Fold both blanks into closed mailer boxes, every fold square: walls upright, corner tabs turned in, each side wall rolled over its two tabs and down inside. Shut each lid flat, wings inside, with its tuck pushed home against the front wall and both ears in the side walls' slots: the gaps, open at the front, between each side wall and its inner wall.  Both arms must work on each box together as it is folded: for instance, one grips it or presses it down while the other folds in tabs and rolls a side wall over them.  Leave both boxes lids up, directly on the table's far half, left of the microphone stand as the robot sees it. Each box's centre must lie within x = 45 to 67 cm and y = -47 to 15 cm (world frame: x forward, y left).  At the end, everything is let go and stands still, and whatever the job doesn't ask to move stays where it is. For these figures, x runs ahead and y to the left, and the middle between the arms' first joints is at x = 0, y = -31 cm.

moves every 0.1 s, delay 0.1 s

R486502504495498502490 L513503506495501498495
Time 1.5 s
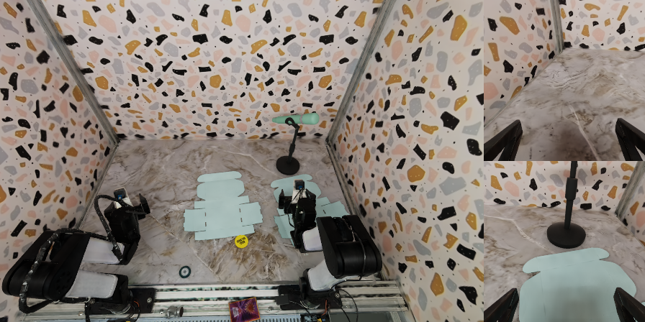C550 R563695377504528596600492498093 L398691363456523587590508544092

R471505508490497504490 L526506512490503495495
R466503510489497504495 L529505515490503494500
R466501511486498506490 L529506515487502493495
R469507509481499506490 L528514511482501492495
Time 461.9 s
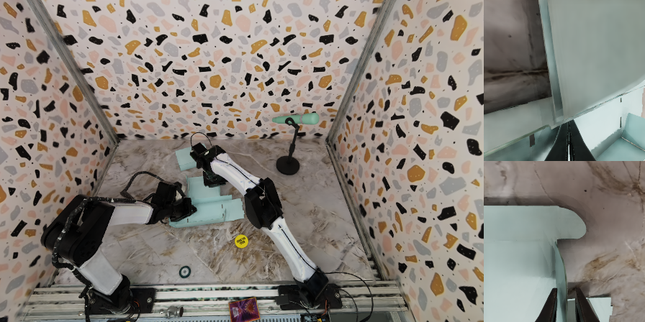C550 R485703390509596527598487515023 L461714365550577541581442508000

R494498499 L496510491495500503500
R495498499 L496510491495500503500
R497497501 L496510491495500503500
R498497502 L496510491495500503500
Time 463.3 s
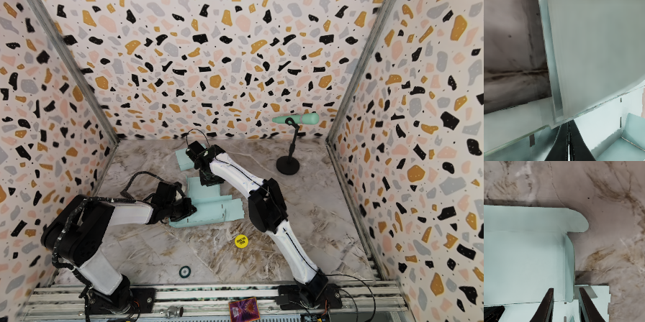C550 R483695387504594535598489517024 L461714365550577541581442508000

R521479506501501509493 L496510491495500503500
R523474506499501514490 L496510491495500503500
R525473509499502517493 L496510491495500504500
R523482509498502518493 L496510491495500503500
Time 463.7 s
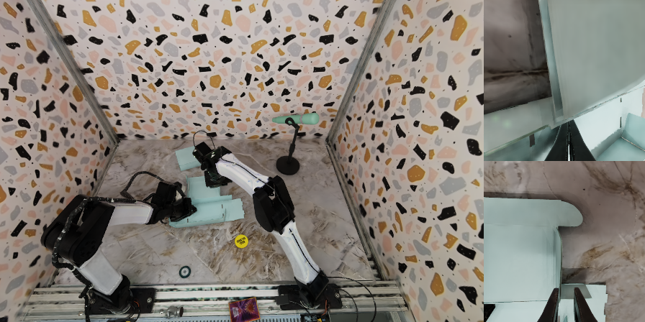C550 R489695387498595531599496516011 L461714365550577541581442508000

R518493505497500518500 L496510491495500503500
R509503502496499517492 L496510491495500503500
R502507501496498517495 L496510491495500503500
R496508502498498515500 L496510491495500504500
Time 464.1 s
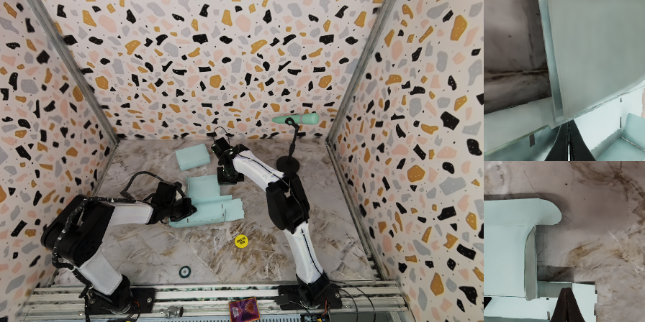C550 R496699387487596523599510514000 L461714365550577541581442508000

R494508502499498512500 L496510491495500503500
R494505503501498510500 L496510491495500503500
R495503505502499509500 L496510491495500503500
R498501504502500507500 L496510491495500503500
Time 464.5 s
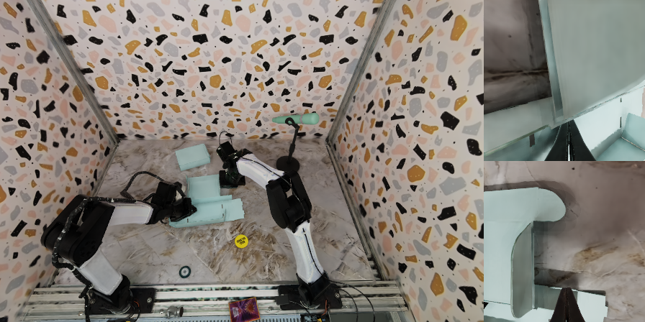C550 R494705386479596520597519515000 L461714365550577541581442508000

R500500505501500506500 L496510491495500504500
R501499505501500505500 L496510491495500503500
R501501504500500505500 L496510491495500503500
R502505502499500504500 L496510491495500503500
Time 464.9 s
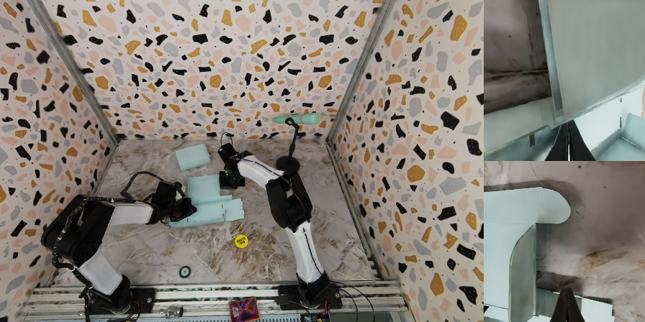C550 R493706387475595520596522515000 L461714365550577541581442508000

R502507501498500504500 L496510491495500504500
R503509501498500504500 L496510491495500504500
R503508501499500503500 L496510491495500503500
R504508501 L495510491495500503500
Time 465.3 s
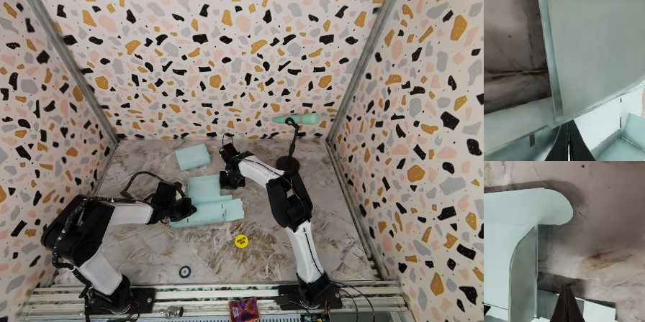C550 R493707387472594518596526515000 L461714365550577541581442508000

R503505501 L496510491495500503500
R503504501 L496510491495500503500
R503504501 L496510491495500504500
R504504501 L496510491495500504500
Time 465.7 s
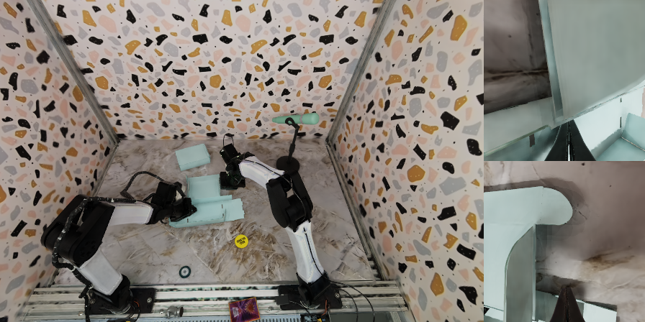C550 R493707387471594518595526515000 L461714365550577541581442508000

R504503501 L496510491495500503500
R503501501 L495510491495500503500
L495510491495500504500
L496510491495500504500
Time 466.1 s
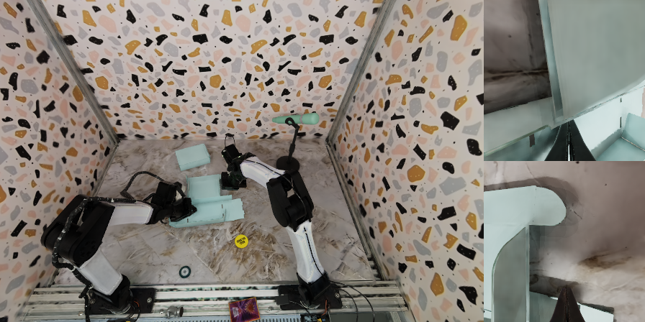C550 R494708387471594518595527515000 L461714365550577541581442508000

L496510491495500503500
L496510491495500503500
L496510491495500504500
R493491503 L496510491495500503500
R486483507 L496510491495500504500
R481479508 L496510491495500504500
R481481507 L496510491495500503500
R484495496497501498500 L495510491495499503500
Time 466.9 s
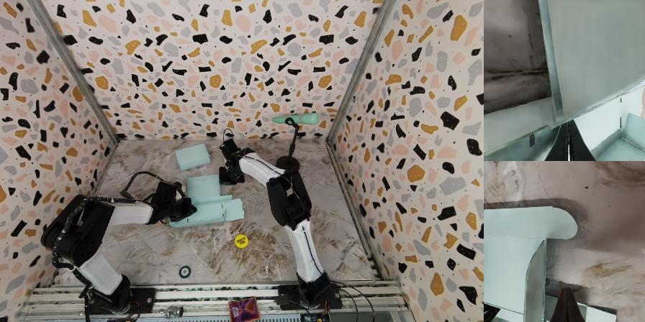C550 R490701392468592522594529516000 L461714365550577541581442508000

R487506491496501497500 L496510491495500503500
R489510490496501497500 L496510491495500504500
R490507494497502498500 L496510491495500504500
R493503498498502498500 L496510491495500503500
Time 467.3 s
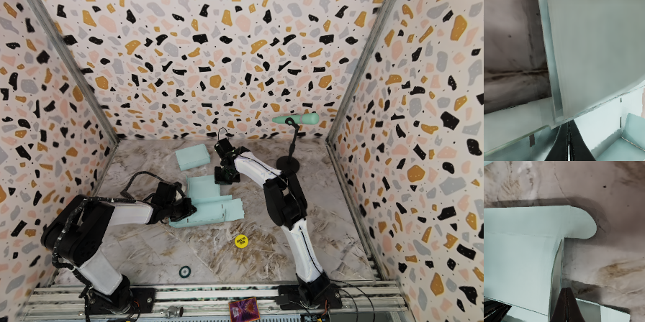C550 R486703389469593518595528516000 L461714365550577541581442508000

R495500500 L495510491495499503500
R509497499 L496510491495500503500
R521495497 L496510491495500503500
R526500494 L496510491495500504500
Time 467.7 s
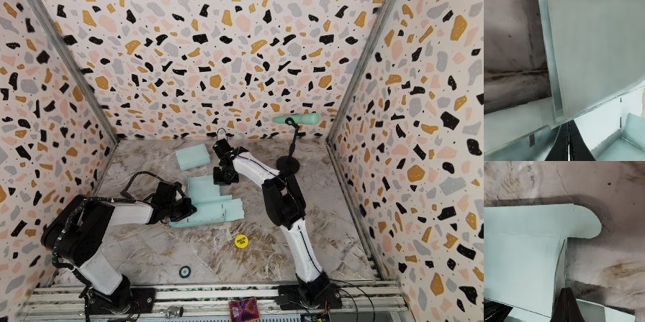C550 R487704388470594517595527516000 L461714365550577541581442508000

R526498496 L496510491495500503500
R513500500504501502500 L496510491495500503500
R500505502506500503500 L496510491495500504500
R493510501506499503500 L496510491495500503500
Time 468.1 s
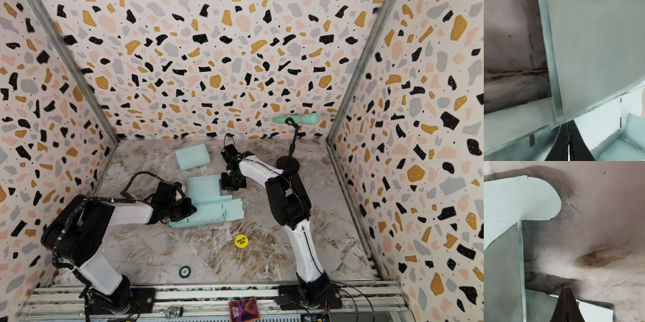C550 R495711386473595514596525513000 L461714365550577541581442508000

R492511500505499503500 L496510491495500503500
R491501499505500503500 L496510491495500504500
R490493498504500502500 L496510491495500504500
R491486495504500502500 L496510491495500503500
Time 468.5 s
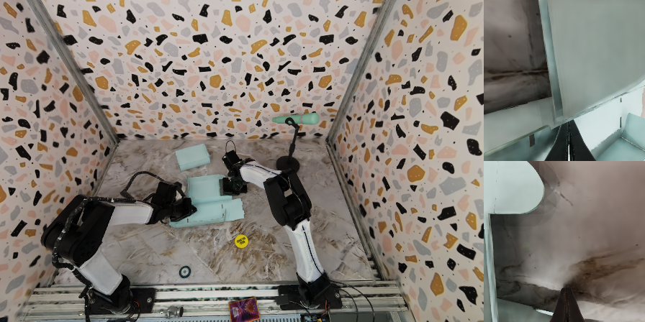C550 R495716385472595515596526513000 L461714365550577541581442508000

R495485491503500502500 L495510491495499503500
R500484487503501501500 L496510491495500504500
R503482485503501501500 L496510491495500504500
R500483484503501502500 L496510491495500503500
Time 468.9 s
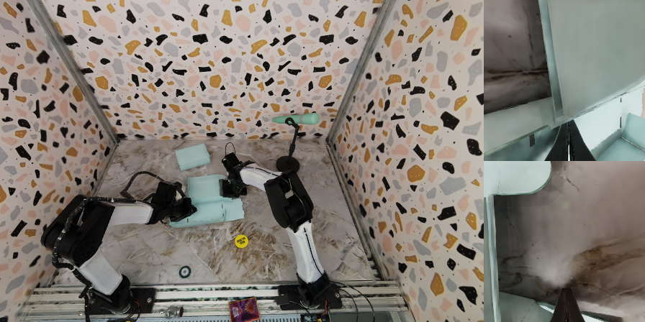C550 R495716381472595515596526514000 L461714365550577541581442508000

R497485484503501502500 L495510491495499504500
R493489485503501501500 L495510491495500504500
R489491486503501501500 L496510491495500503500
R487492489504501501500 L495510491495499503500
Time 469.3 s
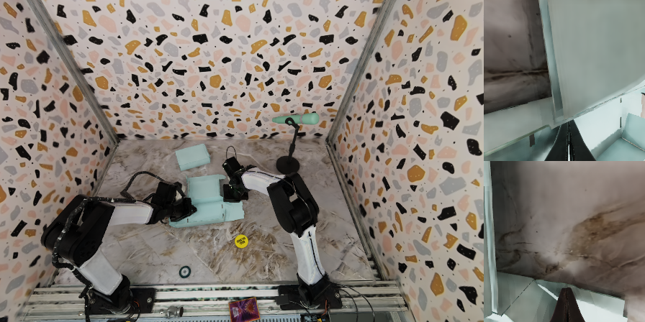C550 R495715375472595515595526515000 L461714365550577541581442508000

R485491490504502502500 L496510491495500504500
R485491492503502501500 L496510491495500504500
R485491493502502501500 L496510491495500503500
R489492496 L495510491495499503500
